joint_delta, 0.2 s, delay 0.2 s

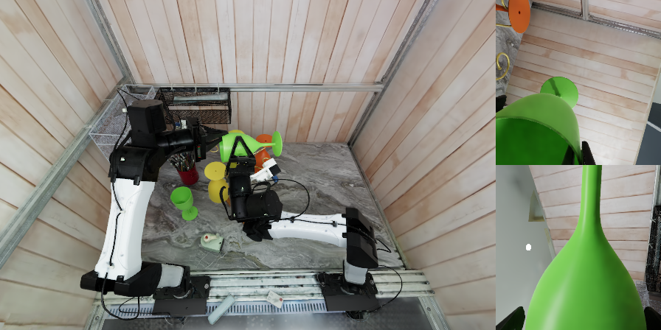R joints 74 107 88 68 59 54, 273 90 473, 93 8 37, 35 18 -92, 91. L joints -9 79 112 -52 54 -87, 283 125 513, 43 -88 -20, 29 -8 95, 4. Camera -124 66 882, 63 -1 -78, -2 -100 0

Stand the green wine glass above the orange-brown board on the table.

R513498484529505480501 L499499498498497458496
